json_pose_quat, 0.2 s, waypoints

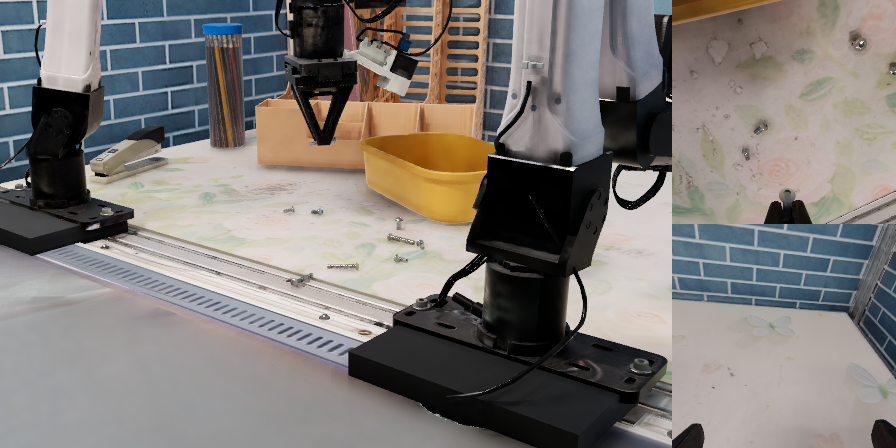R 367 -331 123, 98 -11 -19, -8 -99 15, 94. L 203 62 108, 2 -3 -100, -60 -80 1, 3. Camera -539 -562 296, 74 60 -30, 63 -78 0
{"right": {"position": [0.367, -0.331, 0.123], "rotation": [0.083, 0.770, 0.017, 0.633], "gripper": 0.094}, "left": {"position": [0.203, 0.062, 0.108], "rotation": [0.009, 0.948, -0.318, 0.014], "gripper": 0.003}}

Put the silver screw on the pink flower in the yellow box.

{"left": {"position": [0.239, 0.048, 0.105], "rotation": [0.010, 0.946, -0.323, 0.021], "gripper": 0.000}}
